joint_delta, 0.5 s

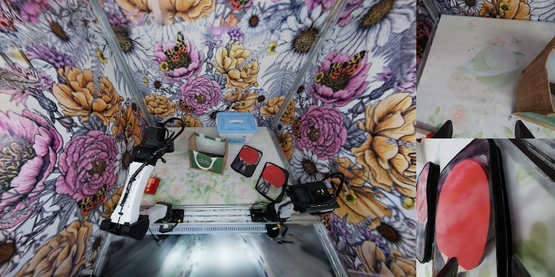R joints -87 85 32 -45 -54 -41, 148 -461 42, 80 14 -58, -40 -59 -70, 47. L joints -10 67 86 -64 -12 -11, 297 287 328, 73 7 -68, 10 -99 0, 56. Camera -138 59 882, 65 -1 -76, -1 -100 0

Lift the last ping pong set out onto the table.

R502453540410499502499 L500500500500500500501
